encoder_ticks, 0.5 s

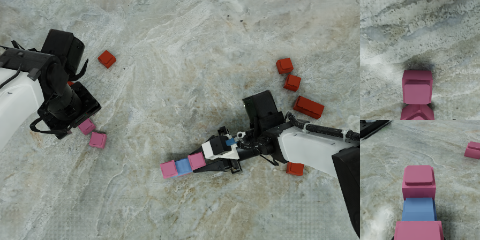R joints 20 119 54 -7 -72 -72, 269 -40 36, -23 93 -30, 97 24 0, 31. L joints -13 115 90 -64 -1 -53, 367 218 67, -2 1 -100, 63 -78 -2, 60. Camera 152 2 742, 29 -1 -96, -4 -100 0
2274,3403,2658,1973,1234,1234,31,1899,3361,3067,1315,2041,1444,60

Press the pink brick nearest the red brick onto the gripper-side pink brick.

2274,3403,2658,1973,1234,1234,0,1904,3371,3069,1329,2044,1451,60
